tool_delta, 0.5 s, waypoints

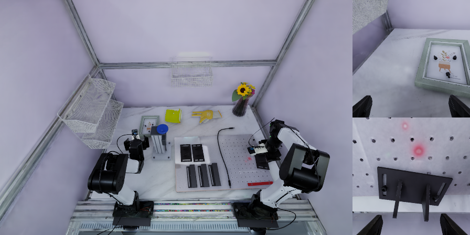R 502 796 379, 12 99 -1, -2 1 100, 69. L -275 784 496, -30 33 89, 95 12 28, 95. Camera 879, -2 76 65, 100 3 0

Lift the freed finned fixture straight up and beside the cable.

R491502501501513519501 L500500500
